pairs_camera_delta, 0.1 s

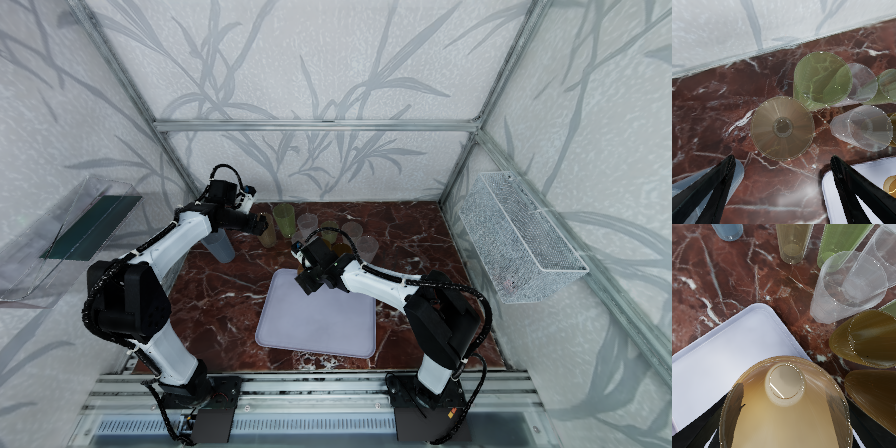R -86 165 765, -43 22 88, 67 -57 47, 82. L -292 -3 814, 17 10 98, 96 22 -19, 95. Camera 799, 0 -64 -77

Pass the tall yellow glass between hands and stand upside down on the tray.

R: position x=-9 y=+2 z=+5 rotation rx=-0.2 ry=-0.1 rz=+0.2 grip=-13 | L: position x=+3 y=-4 z=+21 rotation rx=-0.3 ry=-0.1 rz=+0.1 grip=+1
